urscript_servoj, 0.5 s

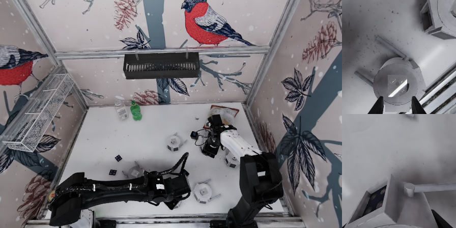R joints 10 97 67 -43 -4 -57, 359 -236 84, 26 12 -96, 89 -41 19, 78. L joints -74 100 72 -48 -8 -29, 120 -44 92, 21 -19 -96, -70 -72 -1, 34. Camera -97 -62 895, 65 2 -76, 0 -100 -3
servoj([0.1729, 1.7008, 1.1694, -0.7490, -0.0687, -0.9898]) # right
rq_move(48) # right
servoj([-1.2980, 1.7510, 1.2625, -0.8378, -0.1412, -0.5145]) # left
rq_move(163) # left

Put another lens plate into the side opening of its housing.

servoj([0.1661, 1.8365, 1.2458, -0.9363, 0.0067, -1.0685]) # right
rq_move(79) # right
servoj([-1.2982, 1.7425, 1.2622, -0.8415, -0.1345, -0.5149]) # left
rq_move(159) # left
